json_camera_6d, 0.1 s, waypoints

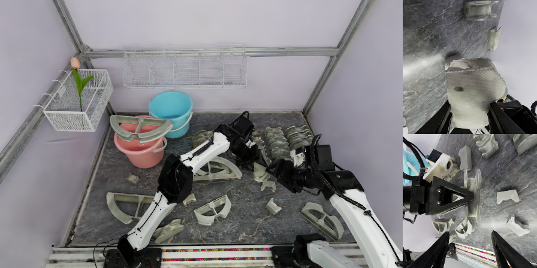R 269 152 750, -47 11 88, 72 63 30, 67. L 238 137 835, 71 63 31, 68 -49 -55, 50. Camera 864, 0 -64 -77
{"right": {"position": [0.269, 0.152, 0.750], "rotation": [0.517, -0.770, 0.375, 0.718, 0.628, 0.299], "gripper": 0.067}, "left": {"position": [0.238, 0.137, 0.835], "rotation": [0.198, -0.605, 0.771, 0.676, -0.486, -0.554], "gripper": 0.050}}

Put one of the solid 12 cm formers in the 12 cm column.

{"right": {"position": [0.259, 0.153, 0.779], "rotation": [0.523, -0.767, 0.372, 0.718, 0.632, 0.292], "gripper": 0.068}, "left": {"position": [0.238, 0.137, 0.835], "rotation": [0.202, -0.607, 0.769, 0.678, -0.480, -0.557], "gripper": 0.008}}
